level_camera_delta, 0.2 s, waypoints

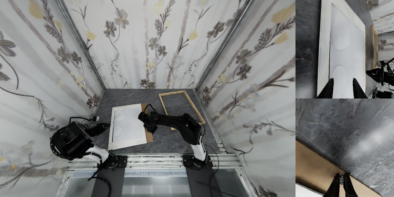R 28 786 284, 1 100 3, 76 2 -65, 8. L -329 731 297, 62 52 59, 57 -81 12, 32. Camera 802, 1 77 63, 100 -1 0

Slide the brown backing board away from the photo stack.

R500497486496502500492 L500500500500500500499
